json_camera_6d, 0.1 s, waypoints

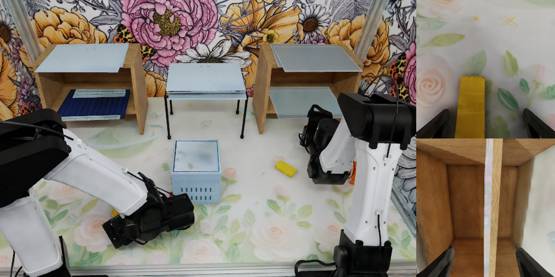R 333 -67 919, 15 -63 76, -2 77 64, 71. L -198 204 743, -42 17 89, 77 -46 44, 89. Camera 664, 2 -75 -66
{"right": {"position": [0.333, -0.067, 0.919], "rotation": [0.989, 0.109, -0.104, -0.017, 0.766, 0.642], "gripper": 0.071}, "left": {"position": [-0.198, 0.204, 0.743], "rotation": [-0.487, -0.871, -0.065, 0.768, -0.463, 0.443], "gripper": 0.089}}

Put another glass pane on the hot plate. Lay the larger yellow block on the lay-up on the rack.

{"right": {"position": [0.332, -0.066, 0.920], "rotation": [0.989, 0.103, -0.102, -0.014, 0.766, 0.643], "gripper": 0.070}, "left": {"position": [-0.213, 0.212, 0.739], "rotation": [-0.449, -0.891, -0.061, 0.769, -0.421, 0.482], "gripper": 0.089}}
